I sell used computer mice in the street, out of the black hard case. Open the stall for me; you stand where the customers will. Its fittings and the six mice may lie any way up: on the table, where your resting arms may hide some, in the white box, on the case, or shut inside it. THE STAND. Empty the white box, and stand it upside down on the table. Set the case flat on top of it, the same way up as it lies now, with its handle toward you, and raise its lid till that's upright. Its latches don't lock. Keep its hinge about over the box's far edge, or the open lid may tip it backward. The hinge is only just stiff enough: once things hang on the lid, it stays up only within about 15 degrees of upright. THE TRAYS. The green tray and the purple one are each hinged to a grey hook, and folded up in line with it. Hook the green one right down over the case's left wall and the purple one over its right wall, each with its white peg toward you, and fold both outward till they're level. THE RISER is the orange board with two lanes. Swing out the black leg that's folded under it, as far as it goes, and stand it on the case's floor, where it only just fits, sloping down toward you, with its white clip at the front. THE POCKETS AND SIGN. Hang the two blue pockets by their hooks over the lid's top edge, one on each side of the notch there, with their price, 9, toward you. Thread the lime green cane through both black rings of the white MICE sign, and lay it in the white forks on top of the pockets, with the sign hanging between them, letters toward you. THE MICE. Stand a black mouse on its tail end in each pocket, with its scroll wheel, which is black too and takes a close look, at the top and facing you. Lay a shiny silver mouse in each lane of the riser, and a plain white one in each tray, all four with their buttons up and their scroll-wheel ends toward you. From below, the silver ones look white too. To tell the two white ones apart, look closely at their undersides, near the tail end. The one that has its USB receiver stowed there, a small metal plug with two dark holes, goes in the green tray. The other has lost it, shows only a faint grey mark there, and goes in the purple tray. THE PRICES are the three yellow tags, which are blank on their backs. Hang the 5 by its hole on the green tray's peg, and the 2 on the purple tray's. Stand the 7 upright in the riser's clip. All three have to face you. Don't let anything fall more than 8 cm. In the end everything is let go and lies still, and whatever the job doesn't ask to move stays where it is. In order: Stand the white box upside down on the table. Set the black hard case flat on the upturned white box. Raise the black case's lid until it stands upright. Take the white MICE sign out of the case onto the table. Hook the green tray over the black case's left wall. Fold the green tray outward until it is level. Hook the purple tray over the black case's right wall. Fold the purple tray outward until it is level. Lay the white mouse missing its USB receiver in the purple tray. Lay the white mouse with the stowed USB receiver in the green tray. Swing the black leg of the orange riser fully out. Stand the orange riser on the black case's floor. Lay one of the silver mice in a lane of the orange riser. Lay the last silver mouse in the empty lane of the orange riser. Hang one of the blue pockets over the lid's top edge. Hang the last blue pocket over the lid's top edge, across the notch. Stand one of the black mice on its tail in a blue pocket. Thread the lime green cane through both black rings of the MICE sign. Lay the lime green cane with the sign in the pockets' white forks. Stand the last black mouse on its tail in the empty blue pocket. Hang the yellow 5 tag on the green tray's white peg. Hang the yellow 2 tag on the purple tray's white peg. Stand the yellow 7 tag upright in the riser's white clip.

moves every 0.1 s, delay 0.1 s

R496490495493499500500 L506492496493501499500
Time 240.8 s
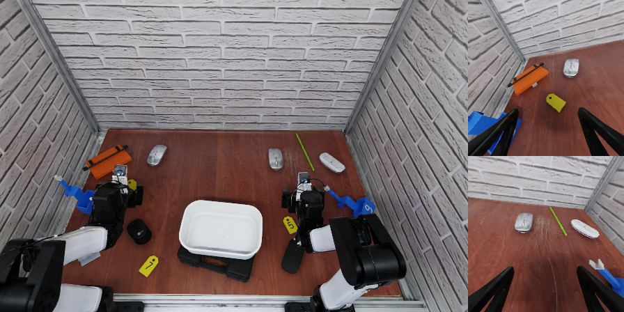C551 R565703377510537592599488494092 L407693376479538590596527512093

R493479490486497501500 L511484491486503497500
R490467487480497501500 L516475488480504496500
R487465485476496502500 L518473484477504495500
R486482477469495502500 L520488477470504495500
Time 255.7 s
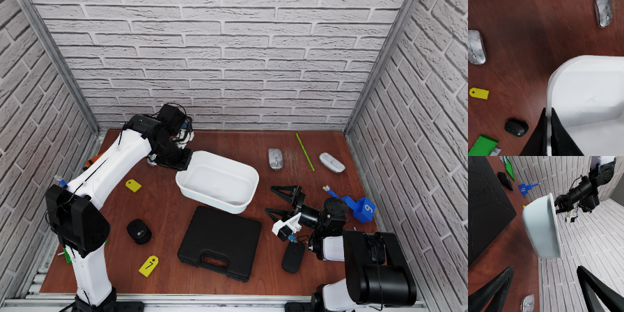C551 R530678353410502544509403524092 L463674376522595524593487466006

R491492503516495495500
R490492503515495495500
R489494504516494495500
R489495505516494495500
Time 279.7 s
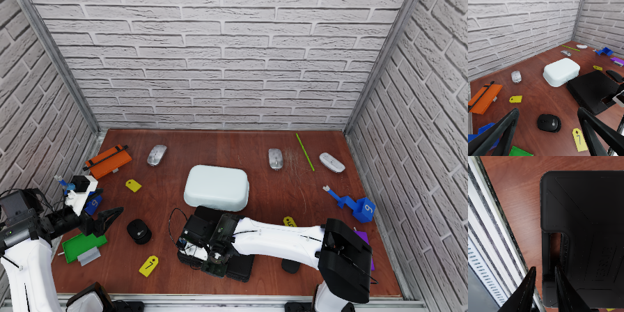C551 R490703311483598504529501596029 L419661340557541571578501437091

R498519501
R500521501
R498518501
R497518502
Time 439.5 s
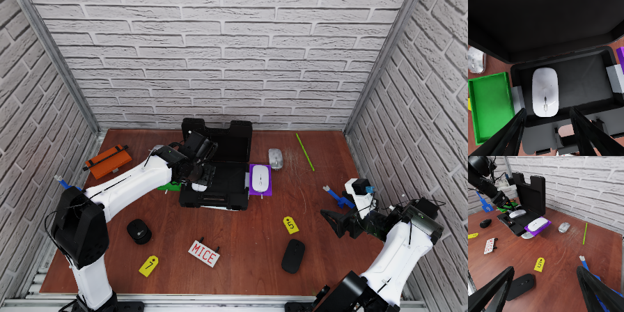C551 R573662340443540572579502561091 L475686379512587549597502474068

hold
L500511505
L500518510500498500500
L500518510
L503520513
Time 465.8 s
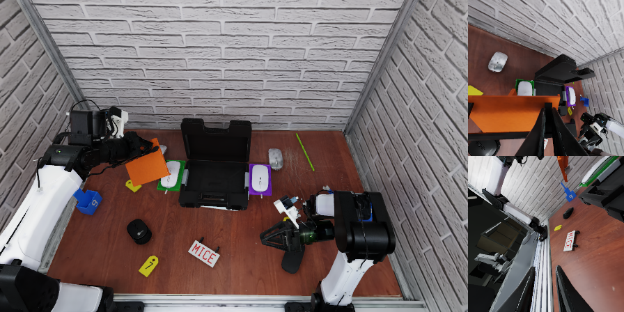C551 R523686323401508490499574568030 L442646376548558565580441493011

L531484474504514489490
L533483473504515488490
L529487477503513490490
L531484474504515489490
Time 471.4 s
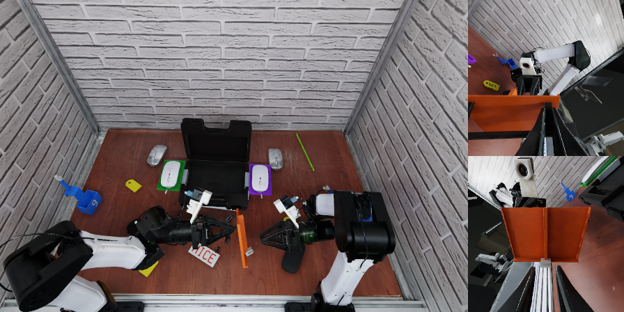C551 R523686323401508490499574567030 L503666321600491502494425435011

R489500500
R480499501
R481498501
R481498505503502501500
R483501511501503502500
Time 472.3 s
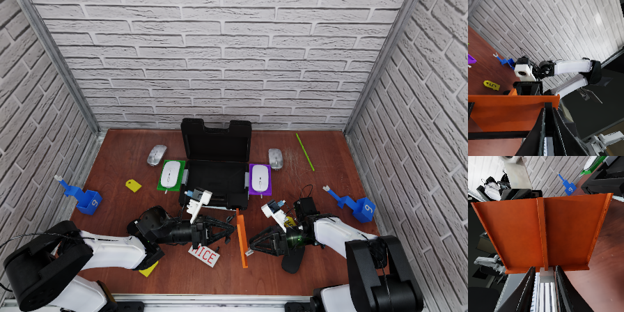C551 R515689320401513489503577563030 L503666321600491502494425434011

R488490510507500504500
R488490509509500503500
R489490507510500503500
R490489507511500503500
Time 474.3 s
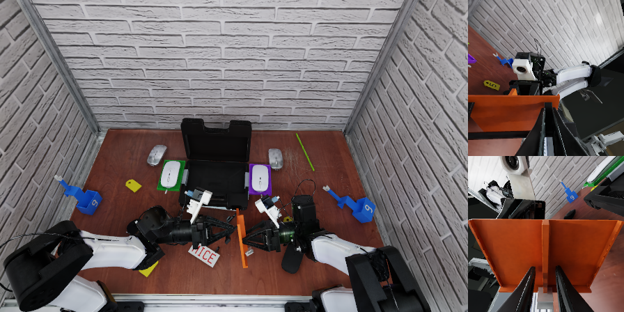C551 R510686323401509491501573568030 L503666321600491502494425435011

R501502499
R501502499
R501502499
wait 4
R500500500500500500470
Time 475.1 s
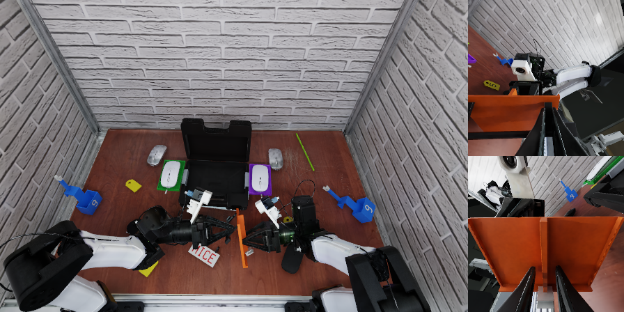C551 R510687322401510491501574567030 L503666321600491502494425435011

R500500500500500500470
R500500500500500500488
hold
R500500500500500500495
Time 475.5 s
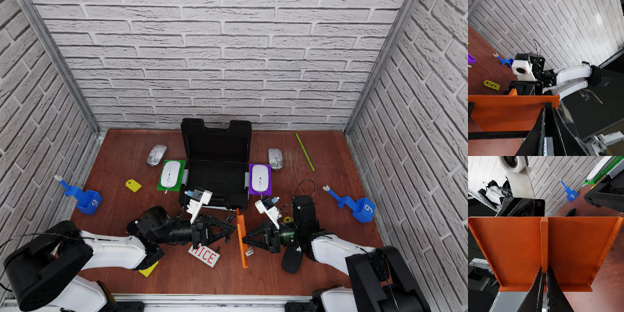C551 R510687322401510490501574567005 L503666321600491502495424435011

R500500500500500500496
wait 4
L499500500501504504490
L499499501501509508490
L499499500501513513490
L499499498501516515490
L498500496501516515490
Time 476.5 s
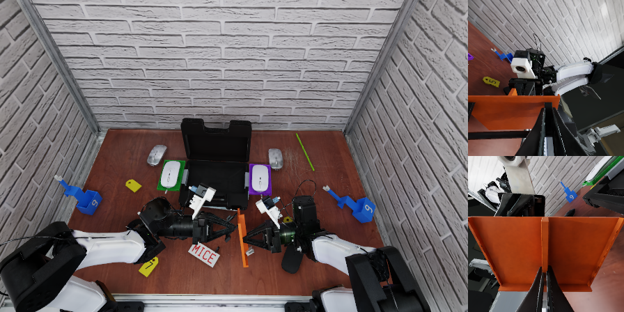C551 R510687323401509491501574567005 L503666322600499494495424435011

L498500497501516515490
L498500497502516515490
L497499498502516515490
L497500497502515515490
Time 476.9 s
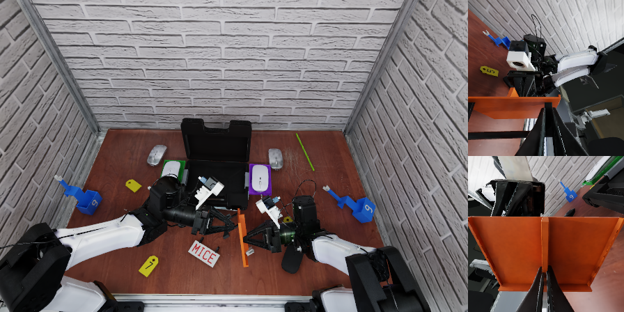C551 R510686323401509491501575567006 L503666322597513477496423437011

L497500498502515515490
R498501500 L497501498502515514490
R498501501 L497501498502514513490
R498502501 L496502498503514512490
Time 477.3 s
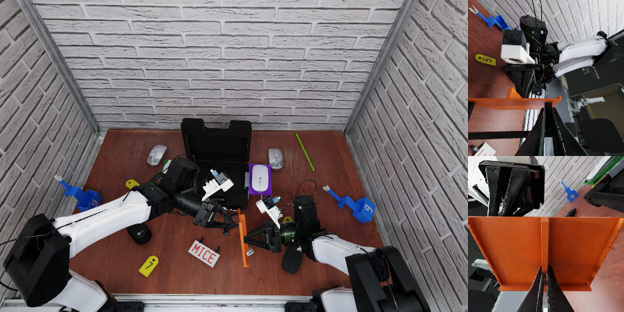C551 R510686322401509490500575566006 L503665323589527463498421438011

R498502501 L496502497503514512490
R498502501 L495503497503510509490
R498502500 L495503496502506505490
R498502499 L494503495501503503490
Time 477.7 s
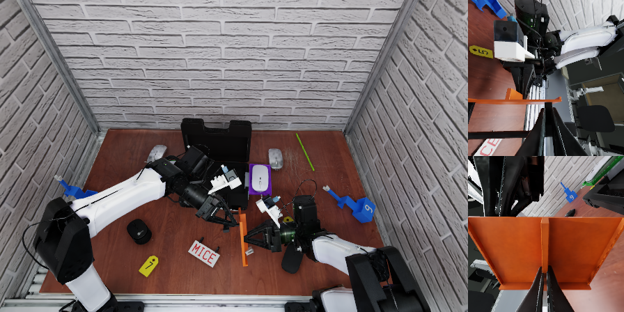C551 R510686323401509491501574567006 L503664323580537453498422437011

R499502499 L495503496
L496502497
L497502497
L498501497
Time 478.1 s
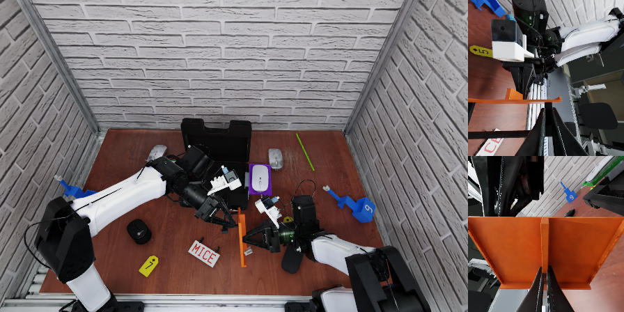C551 R510686323401510491501573568006 L503665323579538453498424435011

L498501498
L498501498
L498501498
L498501498
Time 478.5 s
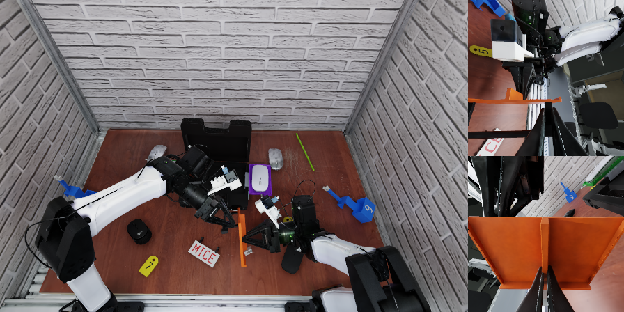C551 R510687323401510491501573568006 L503665323579539452498424435011

L498501498
L498501498
L498500498
L499500498
L499500498
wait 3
L499500499499500500515
L499500499499500500515
L499500499500500500513
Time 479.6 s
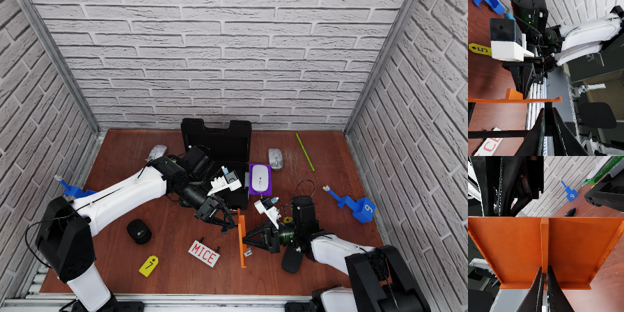C551 R510687322401510490501575566006 L502665322578539451499423436018

R500497501 L502499502
R500496503503500500495 L502499503502500498500
R500497503503500500495 L502498503502500498500
R500496503504501500495 L495495507502500498500
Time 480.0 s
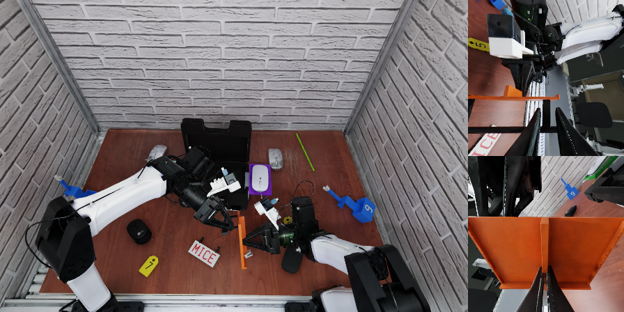C551 R510688321401510489500576565006 L502665322578539451500422438025

R499495505504501501495 L489492510
R499495505505501501495 L477488516503499498500
R499496504504501500495 L468485520504498499500
R500497503 L467489516503498500500
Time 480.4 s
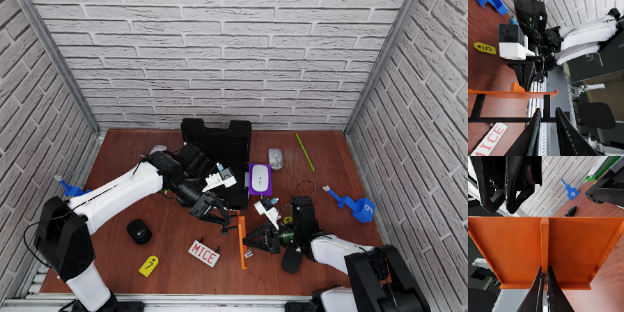C551 R510687322401509489500575566006 L498663325579540454500424435025

R500498502 L464495509506495501500
R500499502 L460501504510491502500
R497488509499504495495 L459502502513489503500
R494476516498507491495 L461499504516488503500
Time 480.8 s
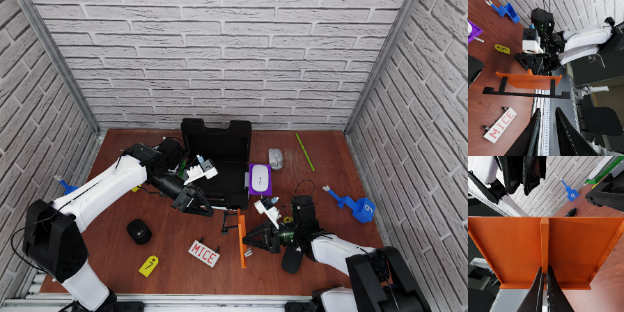C551 R510686322401510490501574567006 L486661329582542462507427432025

R492469519498508489495 L470499507516490502500
R491474520495511485495 L468505509516489504540
R490486520489513481495 L463507511517487505540
R490494524487516478495 L458506512519485505540
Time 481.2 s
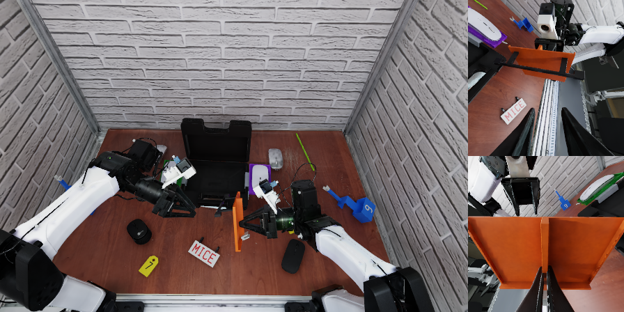C551 R507674330402519500513570570006 L475660330585548479518437425053

R490496527487518477495 L456504512521484505528
R491502529488519476495 L456504512521484505519
R492508530487519476495 L456505513521484505506
R493512531487520476495 L456506513520485506500
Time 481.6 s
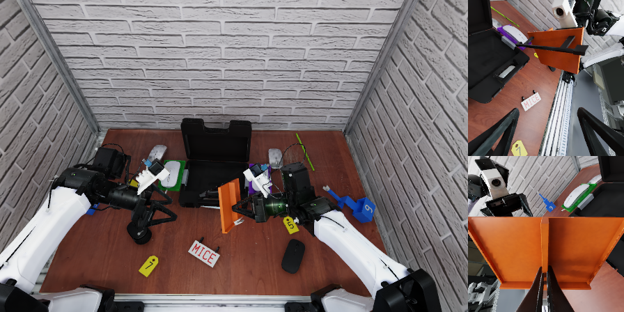C551 R502667339408537512536568564006 L461660332585553505535451420091

R494512531488520476495 L456505513520485506500
R494512531490520476495 L457504512520485506500
R495512532491520476495 L456504511520486506500
R496515532492520476495 L456503511520486507500
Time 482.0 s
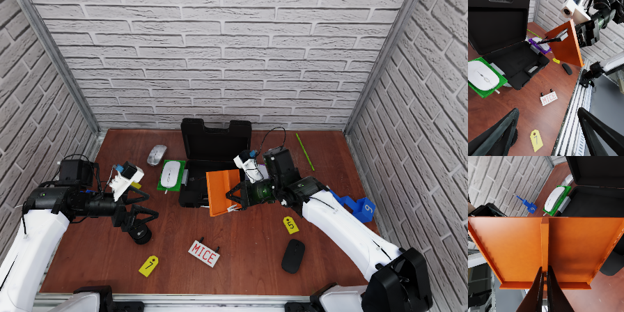C551 R498666348421557523559562551006 L446661335579553530552467422091

R496516531492520476495 L456502511520486507500
R497518531492520476495 L458502510520487506500
R497519530492520476495 L458500509521488506500
R498521530493520476495 L459498509521488505500
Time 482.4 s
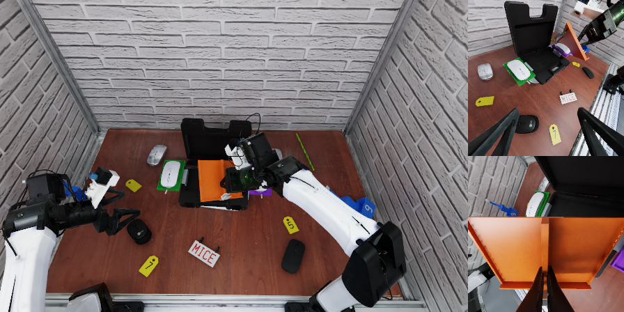C551 R495667358439573531579550537006 L431662338567550554569483430091

R499523529493520476495 L459497509522489505500
R499526527493520476495 L474496507517494504500
R500528527493520475495 L489495505512499503500
R501532526493520475495 L499495504508503503500
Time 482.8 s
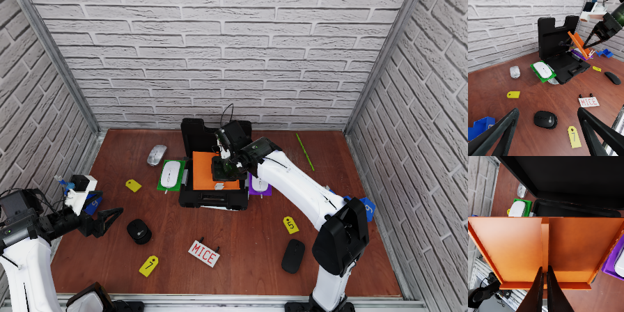C551 R490670369460585536592534521006 L418662340556543571580496440091

R502534523494519476495 L501496502505503502500
R506530513494515480495 L501498502504502501500
R509530507495512483495 L501499502503502501500
R509527503496509486495
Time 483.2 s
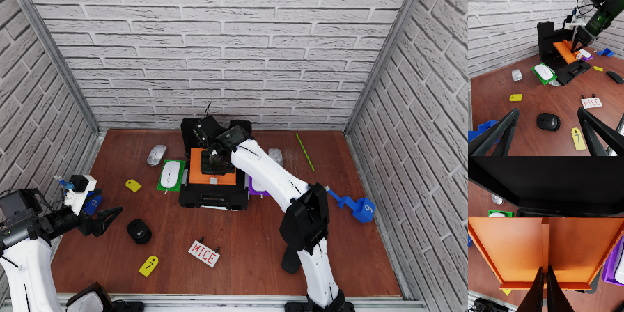C551 R488677377481591536598518507006 L418661340556541572579500439091

R507525504497508488495
R504525504497507489495
R502523503498506490495
R502521502498505491495
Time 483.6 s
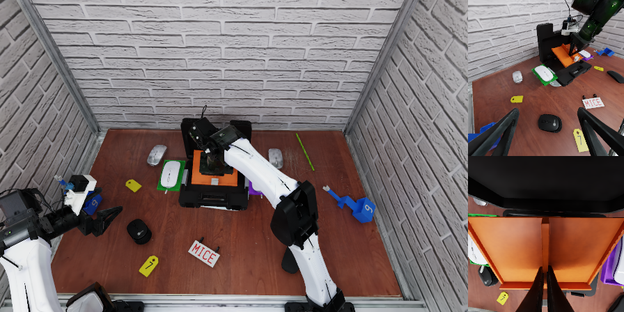C551 R489682379490593535599510500006 L418661341556540572578502438091

R503520501498504491495
R502519502498504492495
R503519502498504492495
R503518501498504492495
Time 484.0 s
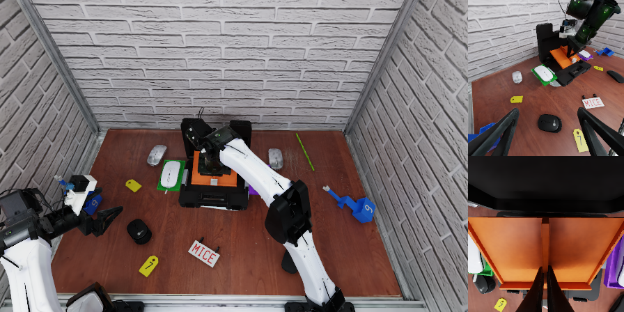C551 R488684380494594535600507498006 L419661341557540572578502438091

R503516499499503493495
R503514498499503494495
R503513497499502494495
R503513497499502494495
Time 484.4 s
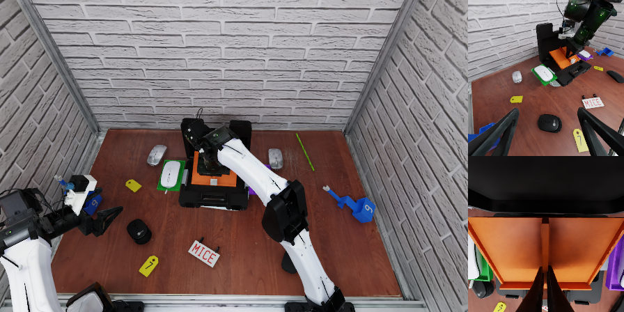C551 R488685381496594535600506496006 L419661341557540572578501438091

R503513497499502494495
R503513497498502494495
R503512497498501495495
R503509498498501496495
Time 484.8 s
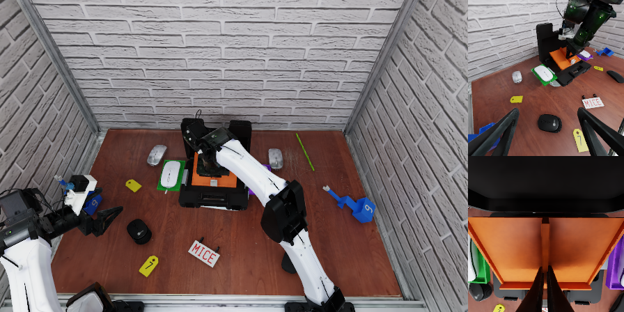C551 R488687380499594534600503495006 L419661341557540572578501438091

R503503500
hold
R500498501
R499498501
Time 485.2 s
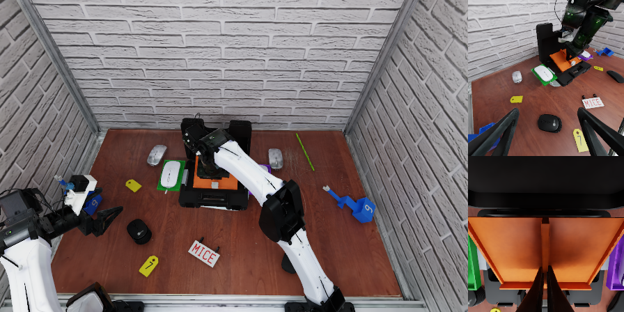C551 R489689380502594533600500494006 L419661341557540572578501438091

hold
hold
hold
hold
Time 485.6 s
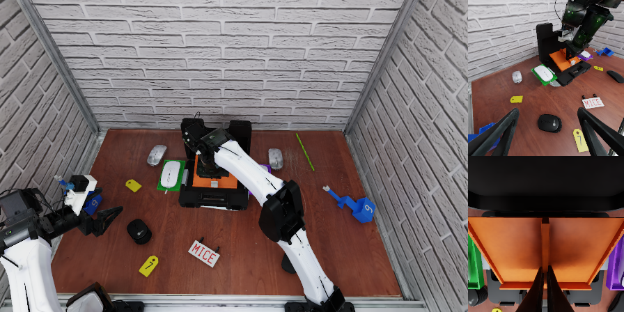C551 R489688381502594534600500494006 L419661341557540572578501438091

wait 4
R499506500
R499511500501501501495
R500512499
R500510499
R497499502503500503495
R497498502503500503495
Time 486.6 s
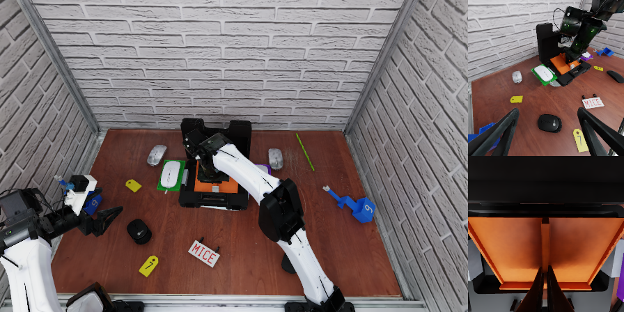C551 R489695380504595532600498493006 L419661341557540572578501438091

R499496499502500502495
R501498497
R502500496
R503503496
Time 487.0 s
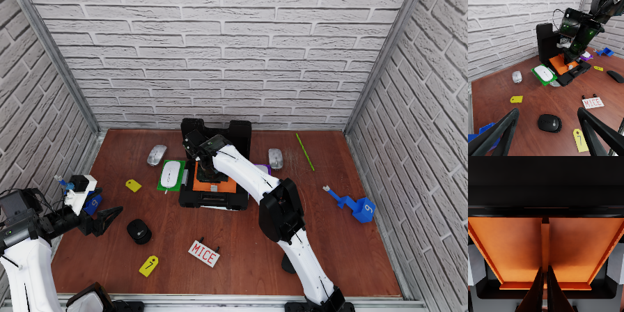C551 R488696381502594533600500493006 L419661341557540572578501438091

R503503496
R503502496
R503502496
R503502496
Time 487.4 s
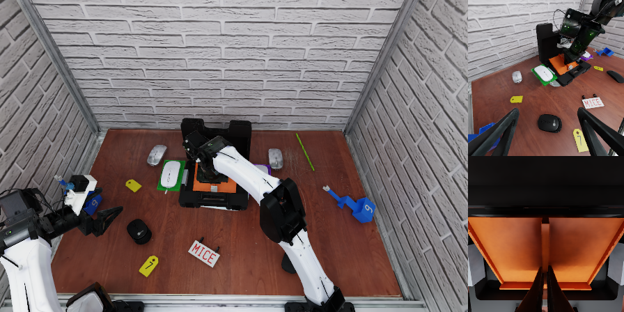C551 R488696381502594535600500493006 L419661341557540572578501438091

R502502496
R503502496
R502502496
R502502497
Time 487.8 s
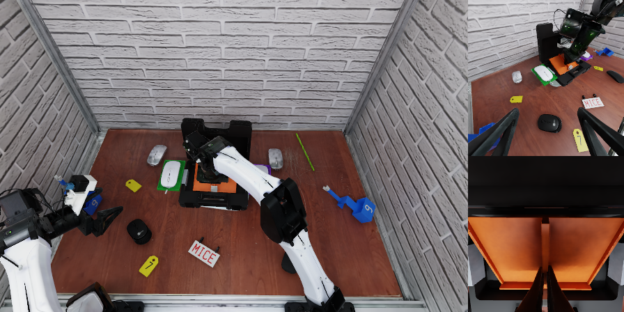C551 R488696381502594535600500493006 L419661341557540572578501438091

R501502497
R501502497
R501501497
R501501497
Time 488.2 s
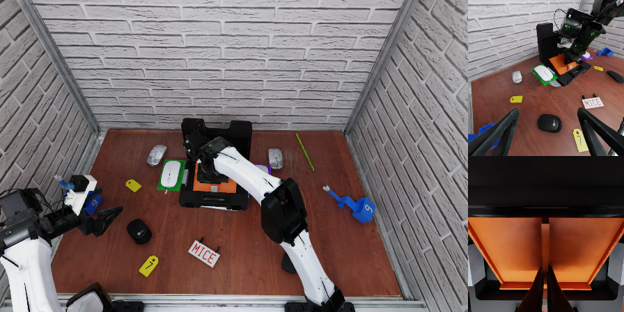C551 R488696381502593535600501493006 L419661341557540572578501438091

R501501498
R501501498
R501501498
R501501498
R501501498
R501501498
R501501498499500499521
R502501498500500499521
R501500499500500499517
R498498505
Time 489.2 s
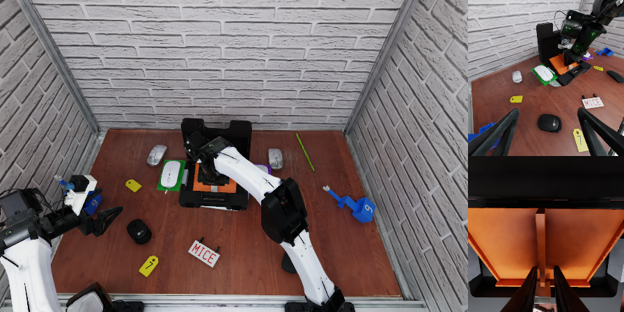C551 R489697379503595531600499493025 L419661341557540572578501438091

R496494508504500502500
R495494508505500502500
R496489506504500502500 L500506513497498501481
R496485503504500502500 L500512527495496502481
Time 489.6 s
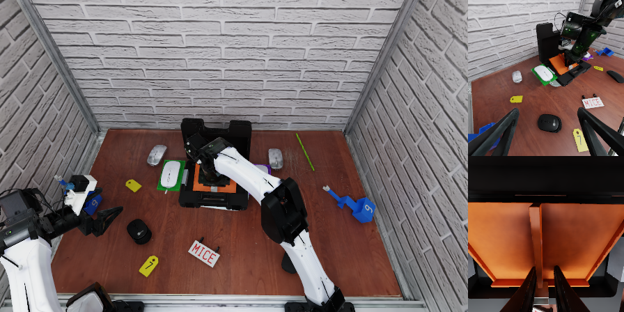C551 R490698378503595531600499493026 L419661341557541572578501438087

R497480501503500501500 L499517539493493504489
R498482500503500501500 L493511535495491504500
R501474497504499501500 L489510539496489505500
R505470493504498500500 L489510542497488506500
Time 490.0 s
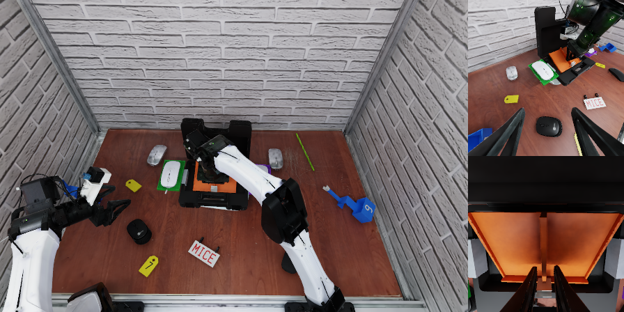C551 R488695379501594533600501494026 L421668348556549567578496438073

R508460490505497501500 L491511547496488506500
R508460492505498501500 L491506539498490505500
R514460495508495502500 L489502541499489506500
R520467498510493502500 L490497545501489507500
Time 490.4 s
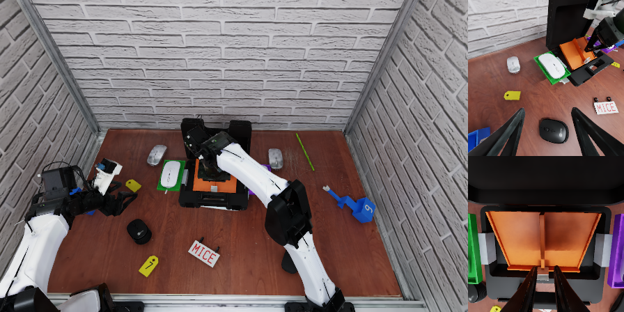C551 R490688378499594535600503495026 L421676358550558564582492444073

R526469500512491502500 L492499552500490507500
R517471506513492503500 L491497542501491505500
R517468511515492505500 L490499542501490505500
R518470511516491505500 L492499544501490506500
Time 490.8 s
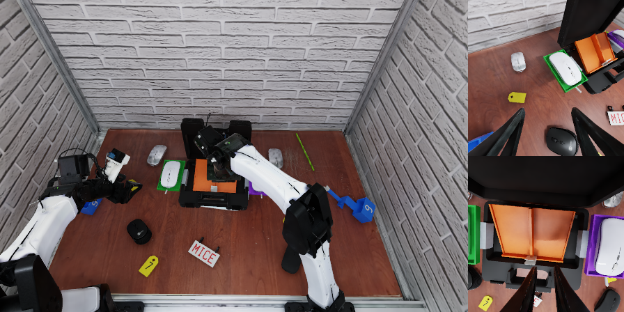C551 R496682375496591540600503503026 L421681368543565563586493449073

R523471507516490504500 L494502551499490506500
R516472508514492505500 L493499542500491505500
R514469507514491506540 L492500542500491505500
R515472504515489506540 L492501544500491505500
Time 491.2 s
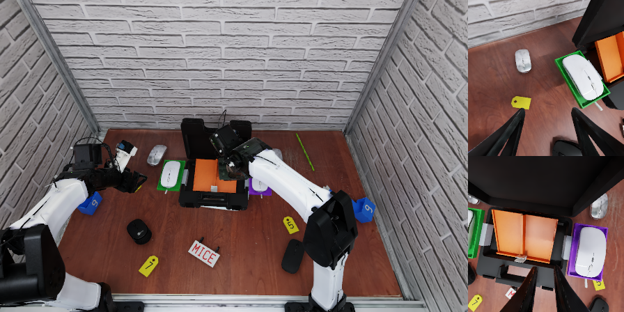C551 R504676376491587549599504510035 L421686379536571560589494454073

R522474498515488506540 L495505551499491505500
R516475500513490505527 L495503539499492504500
R515472500514490506518 L495504538499492504500
R516474498515489507505 L494504541499491504500
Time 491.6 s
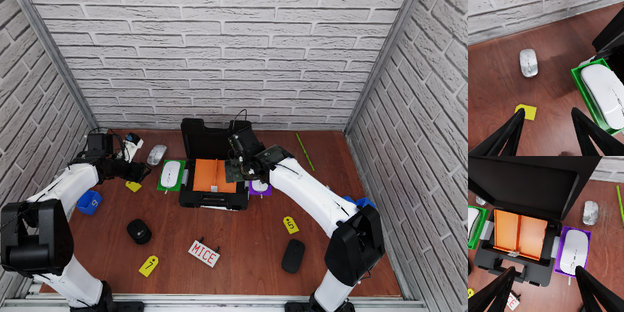C551 R512672374485582556598506518089 L421691390530576558591495459073

R524479490515488506500 L495508548497491505500
R519479495513490506500 L496508536497492504500
R516476494515489506500 L495511533496492504500
R517478491515488506500 L495511534496492504500
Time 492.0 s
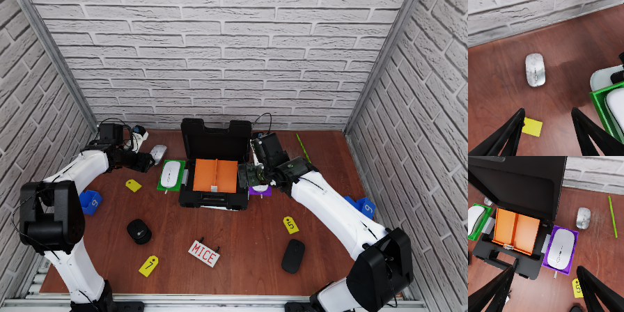C551 R521669371478576561596507526091 L421695401523580556593497464073

R525483484515487505500 L496514543495491504500
R518481489513489505500 L496512532496493503500
R515480489514489505500 L496515530496493503500
R516484487514488505500 L496516530495493503500
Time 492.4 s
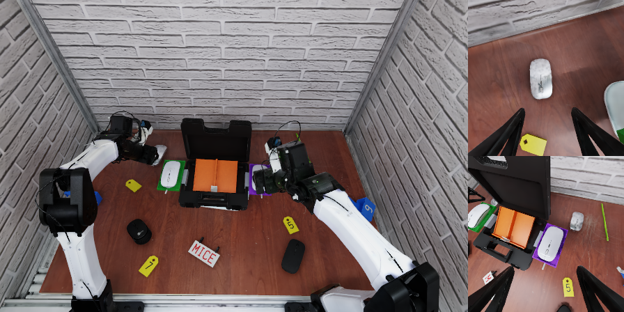C551 R531666366471569566594507533091 L421700412518583552595498469073

R523489480514487505500 L497518541496493504500
R517487485512489504500 L498515530497494503500
R513484484513488504500 L497510514497495502500
R514487482513487504500 L495503503498496501500
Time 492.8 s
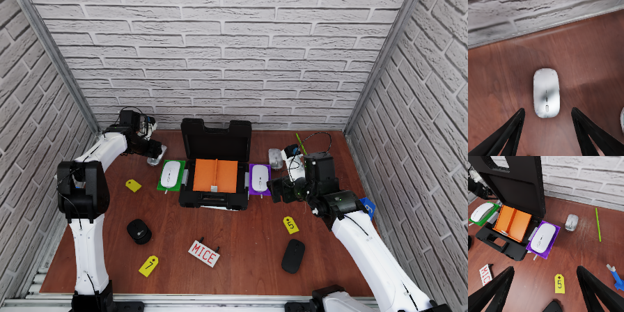C551 R540665360465563570592508539091 L421706421514586549596500473073

R522492475513486504500 L495496505501497501500
R525491472514486503500 L495495507502497501500
R520491470514484503500 L496496507502498501500
R515495469512483503500 L496496507502498501500
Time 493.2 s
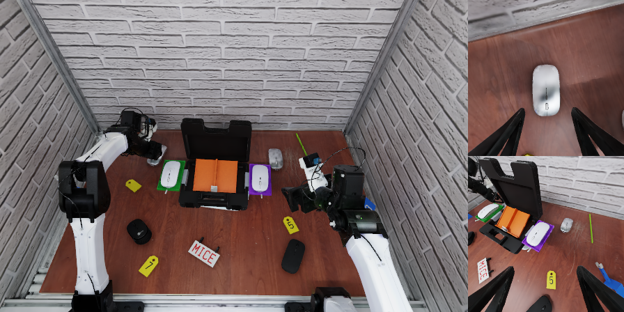C551 R551663354461554574590506543091 L421707421513587547597500474073

R505498475508484503500 L497497507
R500499478507484503500 L497500504
R498499479507485503500 L498503502
R501499480507487503500 L499502501
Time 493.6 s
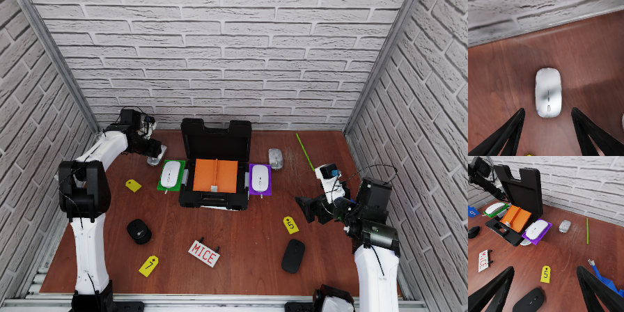C551 R559662348455548575587504550091 L420705422512586549597501475073

R500499482506488503500
R496498484506489503500
R495498486505490503500
R496496488505491502500
